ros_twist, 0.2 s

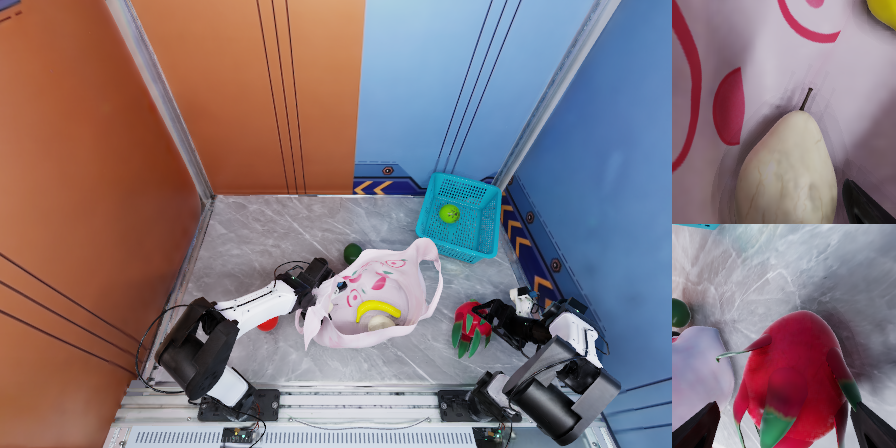R 198 -362 85, 49 43 -76, -33 -71 -62, 94. L 249 123 47, 25 -15 -96, -86 -49 -15, 88. Camera -124 66 905, 63 -1 -78, 0 -100 1

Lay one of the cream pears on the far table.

right_twist: {linear: {x: 0.000, y: 0.000, z: 0.000}, angular: {x: 0.00, y: 0.00, z: 0.00}}
right_gripper: {position: 0.095}
left_twist: {linear: {x: -0.001, y: -0.001, z: -0.001}, angular: {x: 0.02, y: 0.02, z: 0.00}}
left_gripper: {position: 0.078}
